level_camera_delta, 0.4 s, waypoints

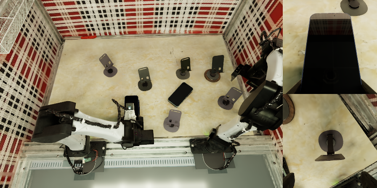R 466 664 400, 0 100 5, 74 3 -67, 93. L -61 771 277, -1 66 75, 100 1 1, 71. Camera 829, -1 88 47, 100 2 0

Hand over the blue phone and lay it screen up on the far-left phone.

R501509493494500501501 L501500500500500501459
